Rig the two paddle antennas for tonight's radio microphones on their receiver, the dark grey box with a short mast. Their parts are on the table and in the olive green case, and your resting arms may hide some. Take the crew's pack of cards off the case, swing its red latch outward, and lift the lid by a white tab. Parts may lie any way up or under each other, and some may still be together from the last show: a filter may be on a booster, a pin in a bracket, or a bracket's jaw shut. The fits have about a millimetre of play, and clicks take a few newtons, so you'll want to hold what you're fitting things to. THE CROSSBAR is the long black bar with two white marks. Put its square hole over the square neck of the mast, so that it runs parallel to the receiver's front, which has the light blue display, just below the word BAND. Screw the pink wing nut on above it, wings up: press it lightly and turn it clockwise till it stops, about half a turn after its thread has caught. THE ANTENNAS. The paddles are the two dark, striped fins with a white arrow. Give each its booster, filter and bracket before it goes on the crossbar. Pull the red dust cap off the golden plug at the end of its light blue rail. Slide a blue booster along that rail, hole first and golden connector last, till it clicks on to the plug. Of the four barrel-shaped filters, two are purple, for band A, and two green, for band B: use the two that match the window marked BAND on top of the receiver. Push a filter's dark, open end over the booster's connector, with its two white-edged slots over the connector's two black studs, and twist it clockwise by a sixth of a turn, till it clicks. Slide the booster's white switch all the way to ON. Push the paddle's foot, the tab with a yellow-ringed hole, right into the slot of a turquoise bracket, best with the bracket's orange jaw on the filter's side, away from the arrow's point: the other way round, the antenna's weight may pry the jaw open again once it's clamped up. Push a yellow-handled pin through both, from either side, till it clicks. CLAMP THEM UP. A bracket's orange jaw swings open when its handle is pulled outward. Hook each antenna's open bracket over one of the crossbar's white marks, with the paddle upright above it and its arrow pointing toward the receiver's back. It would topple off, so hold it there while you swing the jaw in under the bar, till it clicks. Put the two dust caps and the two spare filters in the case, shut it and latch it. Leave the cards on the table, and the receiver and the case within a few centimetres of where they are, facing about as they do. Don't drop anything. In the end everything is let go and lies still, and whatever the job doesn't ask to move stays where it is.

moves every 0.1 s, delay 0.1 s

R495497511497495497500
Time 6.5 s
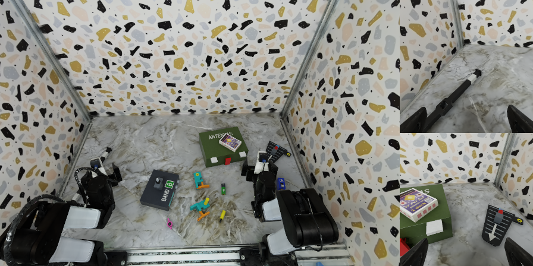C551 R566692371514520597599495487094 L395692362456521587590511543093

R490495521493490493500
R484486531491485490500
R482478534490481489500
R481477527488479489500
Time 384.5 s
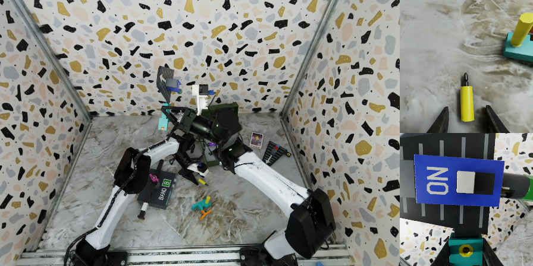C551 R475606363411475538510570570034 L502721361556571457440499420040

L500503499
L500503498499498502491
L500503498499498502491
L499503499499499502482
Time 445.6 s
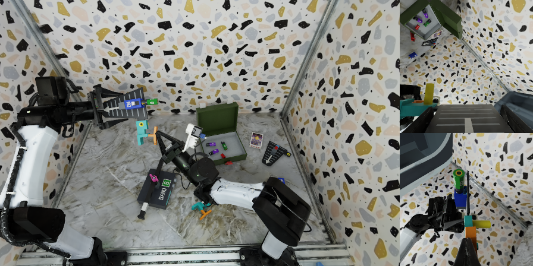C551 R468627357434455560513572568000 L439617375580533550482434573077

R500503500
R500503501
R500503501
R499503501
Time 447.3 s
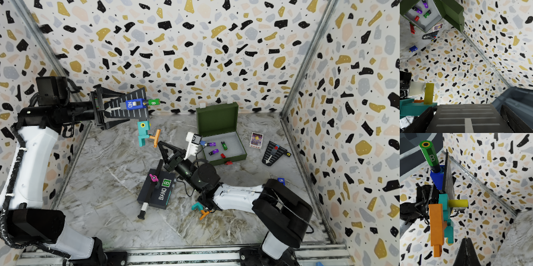C551 R468637354429464561517574565000 L442615373583531546483435574077

R514470495506503508500 L495505506500497502490
R514470495506503509500 L496504505
R513472495505503508500 L498503504
R511479497504502506528 L499502503
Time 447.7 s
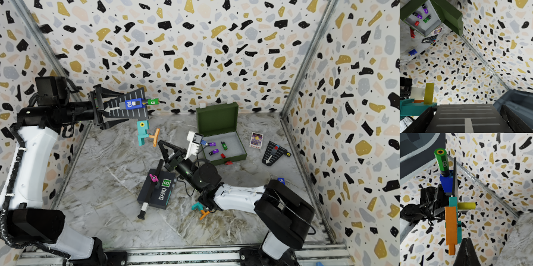C551 R469634353430461560515573566000 L441616374581532549482435574077

R507488499503502504528 L500502502
R503496501501502502518 L500502502
R501501503
R499503503
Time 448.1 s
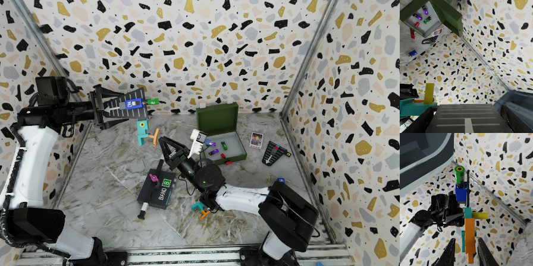C551 R472629352433455559513572569027 L440616374581533549482435574077

R498504502
R498504501
R498503501
R498504501
R498504501
R498503501
R498503501
R498503501
R498503501
R498503501
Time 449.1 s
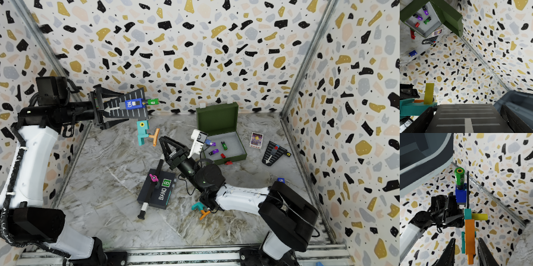C551 R472629353434455560513572568027 L440616375581533549482435574077

R498502500
hold
hold
hold
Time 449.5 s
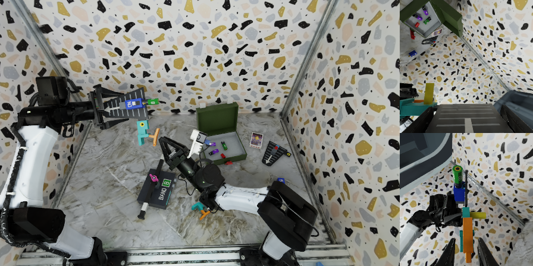C551 R471630353434456560514572568027 L440616375581533549482435574077

hold
R506503495
R511507490
R515511486501499498500
R518507482503498498500
R518496482505498500500
R517491483506498502500
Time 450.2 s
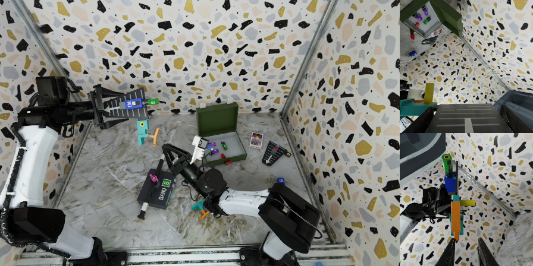C551 R474637351431462561518573566027 L440616375581533549482435573077

R512491487505498502500
R507490492504498502500
R503487496504498502500
R501486498504499502500
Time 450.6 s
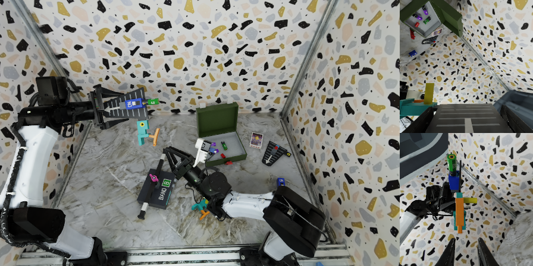C551 R475638348430461560517572567027 L440616375581532549482435574077

R499485499504499503500
R497483501503499503500
R497486502503499502500
R498490502
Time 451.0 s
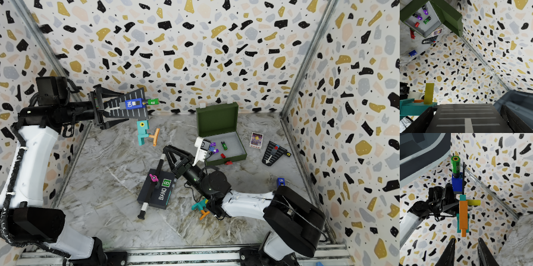C551 R475635348430459559516571568027 L440616375581532549482435574077

R499495501
R499496500
R499495500
R500495500
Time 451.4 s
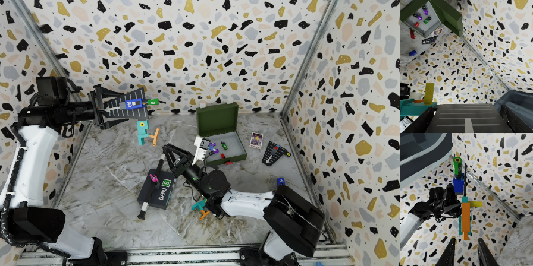C551 R474634349430459559516571569027 L440616375581532549482435574077

R500496500
R501497500
R501498501
R501498501
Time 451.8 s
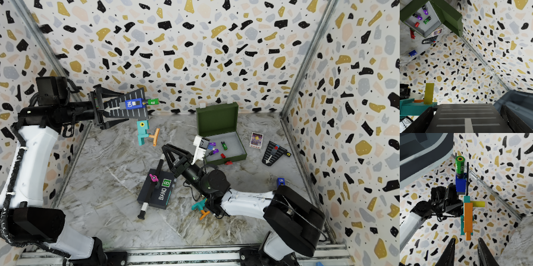C551 R474634348429458557515570570027 L440616375581532549482435574077

R501498501
hold
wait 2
R509507494500496498500
R518514487500493495500
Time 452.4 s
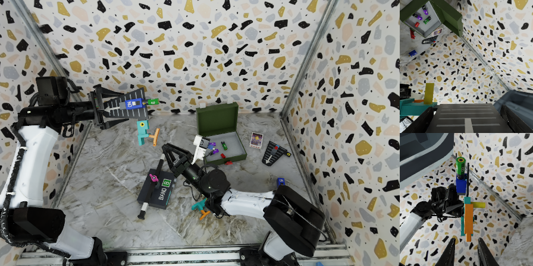C551 R474633348430458557515570570027 L440616375581532549482435574077

R526522478500488493500 L505503494501501502490
R527523471499486493500 L509507489501502504490
R523520470499485494500 L511508486502503505490
R513516476499487495500 L510500485504502505490
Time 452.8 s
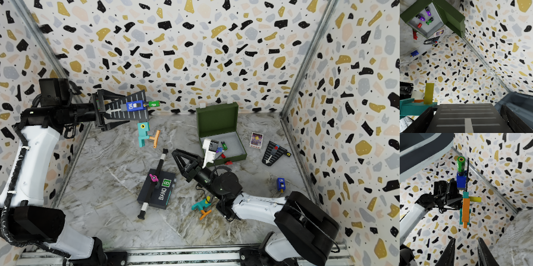C551 R482639345423462552514568572027 L441619375581534547483436575077

R502512485498490496500 L510498481506502506490
R494508491498493497500 L510498480506501506490
R493507495497495498500 L510501480505501507490
R493505497497496499500 L509500483505500506490
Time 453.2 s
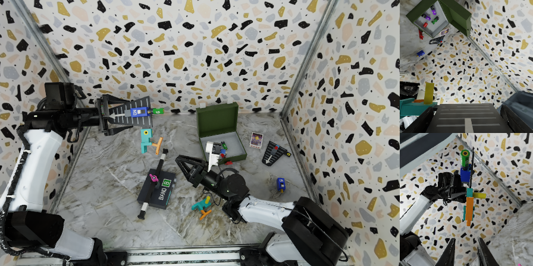C551 R484641341418465544511567573027 L444622370582536544488435575077

R493503499498497499500 L506500487505500506490
R493501499498497499500 L505500488505499506490
R494500499498498500500 L505499489505500505490
R494501499498498500500 L505499489505500505490
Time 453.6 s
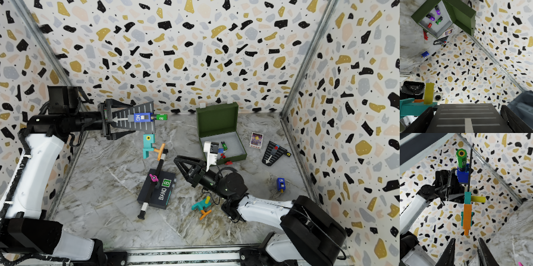C551 R482641341416466543510567573027 L447623367582538543492434574077

R494502499498498500500 L505498489505500505490
R495502499498498500500 L503496491505499505490
R496501498 L502495493505499504490
R497500498 L500494494504498503490
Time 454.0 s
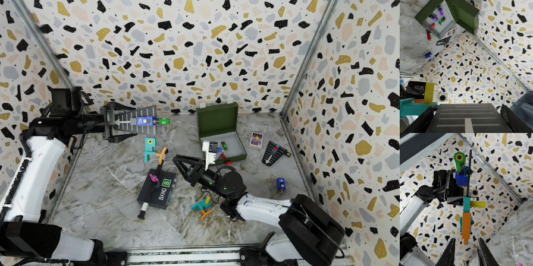C551 R482641342416467543510567573027 L448625366582539542494433574077

R498501498 L500495495504498503490
R498501498 L500494495504498503490
R498501499 L500493495504498503490
R498501499 L500493496503499502490
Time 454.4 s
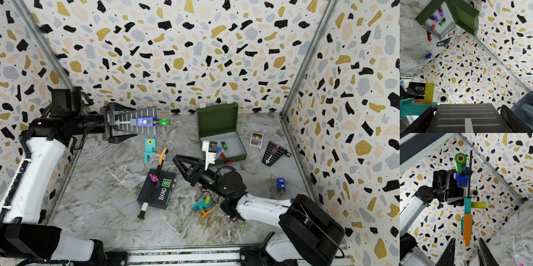C551 R481641342416467543510568573027 L448625365581540543494432573077

R499501499 L499496498
hold
hold
hold
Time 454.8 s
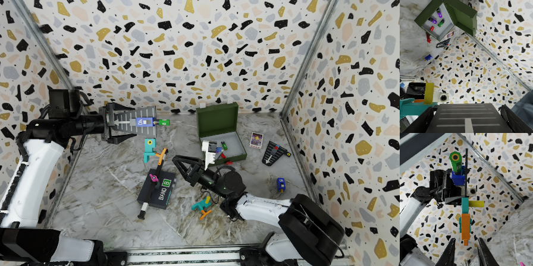C551 R481642342416467542509569572027 L448624364580540545495430571077

hold
hold
R494497504499501502500
R487495508499502503500
R483495511499502504500
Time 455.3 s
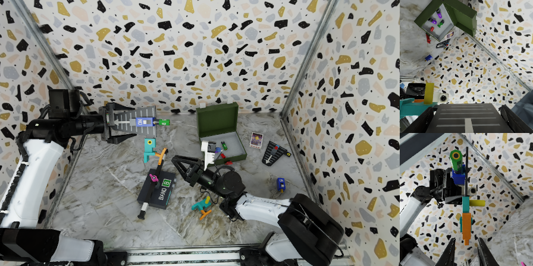C551 R480642342415467542509569572027 L448623364580540545495430571077

R486494511499504505500
R493494509500504505500
R496490507501504505500
R498488508501504504500
